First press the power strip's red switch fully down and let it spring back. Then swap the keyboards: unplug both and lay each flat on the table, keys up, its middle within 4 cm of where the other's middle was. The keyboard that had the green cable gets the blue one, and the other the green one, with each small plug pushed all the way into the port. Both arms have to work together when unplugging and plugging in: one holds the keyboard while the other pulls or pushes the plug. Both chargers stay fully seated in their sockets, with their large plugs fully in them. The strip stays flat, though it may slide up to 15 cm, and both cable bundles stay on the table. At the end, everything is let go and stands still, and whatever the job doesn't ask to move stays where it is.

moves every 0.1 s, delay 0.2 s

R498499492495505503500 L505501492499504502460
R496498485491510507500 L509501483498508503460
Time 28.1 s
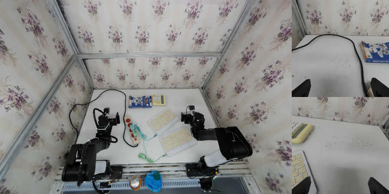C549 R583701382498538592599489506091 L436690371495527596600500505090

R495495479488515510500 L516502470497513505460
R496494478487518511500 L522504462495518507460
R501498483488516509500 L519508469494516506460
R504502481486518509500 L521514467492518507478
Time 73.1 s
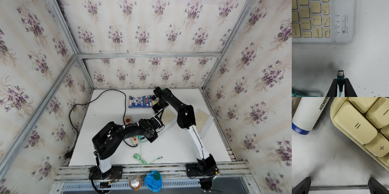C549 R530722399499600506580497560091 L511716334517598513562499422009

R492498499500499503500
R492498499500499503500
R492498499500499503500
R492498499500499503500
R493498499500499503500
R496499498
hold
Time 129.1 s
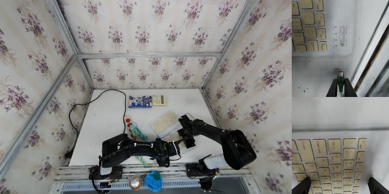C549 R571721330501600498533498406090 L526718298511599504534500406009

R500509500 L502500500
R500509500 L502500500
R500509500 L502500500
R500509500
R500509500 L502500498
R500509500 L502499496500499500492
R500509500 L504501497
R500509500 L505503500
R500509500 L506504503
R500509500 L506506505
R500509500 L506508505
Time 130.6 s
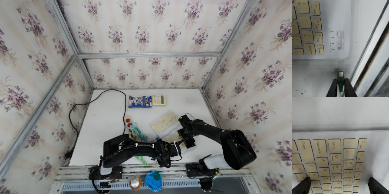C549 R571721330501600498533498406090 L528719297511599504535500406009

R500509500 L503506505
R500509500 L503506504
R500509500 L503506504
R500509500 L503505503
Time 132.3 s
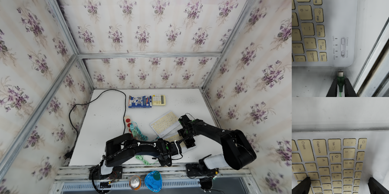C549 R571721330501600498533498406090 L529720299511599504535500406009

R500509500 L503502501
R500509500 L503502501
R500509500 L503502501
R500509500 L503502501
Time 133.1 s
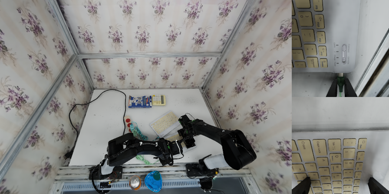C549 R571721330501600498533498406090 L531721300510599504536500407009

R500509500 L505497502
R500509500 L506497502
R500509500 L507496502501500497492
R500509500 L509497503502499496492
R500509500 L510497504502499495492
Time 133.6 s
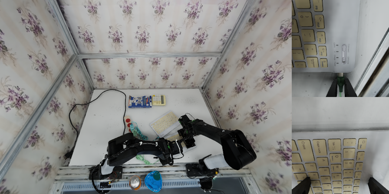C549 R571721330501600498533498406090 L531721300510599503536499407009

R500509500 L512496505502499494492
R500509500 L514496505502500494492
R500509500 L515495505502500493492
R500509500 L516493505503500493492
R500509500 L516495506503499493492
R500509500 L517496506503499493492
R500509500 L517494506503499492492
R500509500 L518493506503499492492
R500509500 L518493506503499492492
R500509500 L518493507503499492492
R500509500 L518493506503499492492
R500509500 L518493506503499492492
R500509500 L518493506503499492492
R500509500 L518493506503499492492
R500509500 L517493506503500492492
R500509500 L517493506503500493492
R500509500 L517493506503500493492
R500509500 L516493506503500493492
R500509500 L516493506503500493492
R500509500 L516493506503500493492
R500509500 L516493506503500493492
R500509500 L515493506503500493492
R500509500 L515493506503499493492
R500509500 L515493506503499493492
R500509500 L515493506503500494492
R500509500 L511493505502500495492
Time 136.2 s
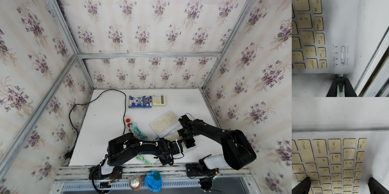C549 R571721330501600498533498406090 L531721300511599503535499406009

R500509500 L510493504502500495492
R500509500 L510493504502499495493
R500509500 L510493504502499495492
R500509500 L510493504502499495492
R500509500 L510493504502499495492
R500509500 L510493504502499495492
R500509500 L510493504502499495492
R500509500 L510493504502499495492
R500509500 L510493504502499495493
R500509500 L510493504502499495492
R500506500 L504497502501499498492
R501502501500500500500 L498501499500499500493
R501502501 L498501499500499500519
R501503501 L498501500500499500519
R500503501 L496501499499499501514
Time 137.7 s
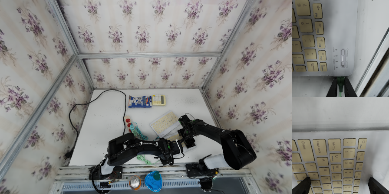C549 R571721330501600498533498406090 L533721300513599504535499406010

R500503500 L484506495498500506500
R500503500 L462516488495500516500
R500503500 L450522484493500521500
R500503500 L448512483493500522500
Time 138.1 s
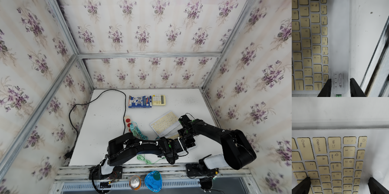C549 R572721331501600499533498406090 L545716304531595510536498407026

R500503500 L450498484493500521500
R500495500 L454479484494501516500
R500488500 L456465484495501512500
R499488501 L462470485496501511500
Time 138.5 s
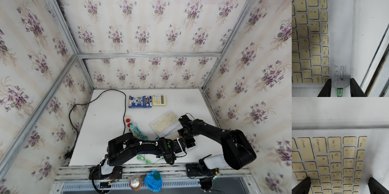C549 R572721331501600499533498406090 L540717303524597509536499407026

R500477502500499501500 L453471482497501509500
R500466504 L444473478498501508500
R506459508 L445484480497500509500
R512460507 L455494483497500511500
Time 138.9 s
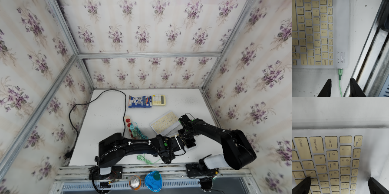C549 R572719330502600497533496406090 L536704302530595510536499407026

R516468503 L467509488496500514500
R515474500499497500500 L467519489496501517500
R512477500499496500500 L468519489496501517500
R510478502500496501500 L468519489496501517500
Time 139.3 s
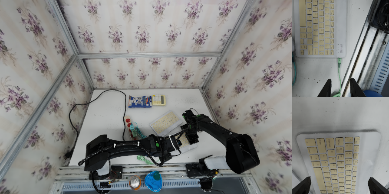C549 R574711333501600499531499405090 L532696300535593511537497407026

R508480504501497501500 L470518490496501516500
R507481503502497501500 L473515492496500514500
R506482503502497501500 L478511494497500512500
R505482504503497501500 L483506495498500509500
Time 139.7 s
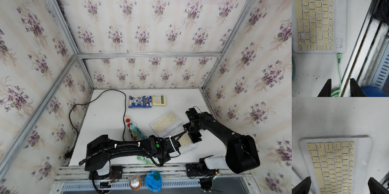C549 R578707333501600496532496405090 L529699299530595510536498407026

R505481505503498501500 L488503496498500506500
R504483504503498501500 L493501498499500503500
R503485504503498501500 L498499499
R501488503503498501500
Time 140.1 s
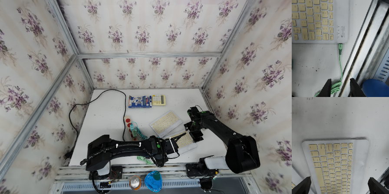C549 R580705334501600496533496406090 L524701298521597508536499407026

R500488503503498501500 L502498500
R500488503503499501500 L503498501
R500488504503499501500 L503498501
R500490503503499501500 L503498501
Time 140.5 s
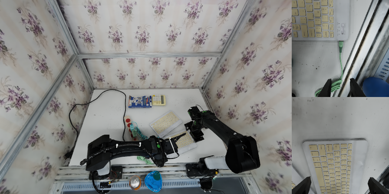C549 R581705334501600495533495406090 L523702297520598507536500407026

R500494501 L502498501
R500498499 L502498501
L502498501
L503498501
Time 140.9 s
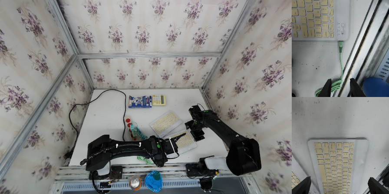C549 R580702335500600498534498406090 L523702297520598507536500407026

L503498500
L502498500
L502498500
hold
hold
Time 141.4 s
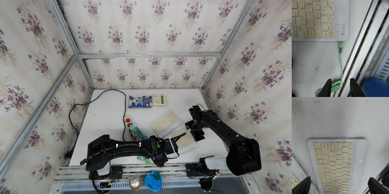C549 R581702334500600498535498406090 L523701297520598507536500407026

hold
hold
hold
hold
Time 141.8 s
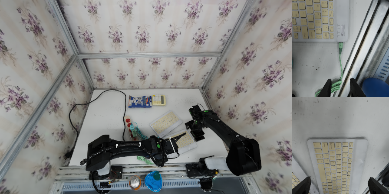C549 R581702334500600498535498406090 L524701297521598508536500407026

hold
hold
hold
hold
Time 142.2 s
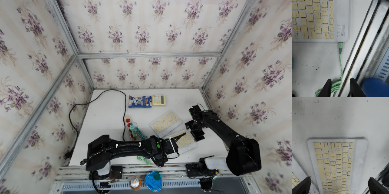C549 R581702334500600498535498406090 L524701297521598508536500407026

hold
hold
hold
hold
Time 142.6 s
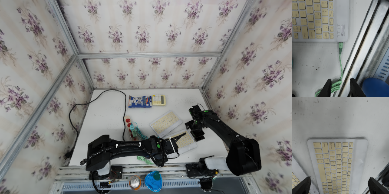C549 R581702334500600498535498406090 L524701297521598508536500407026

done
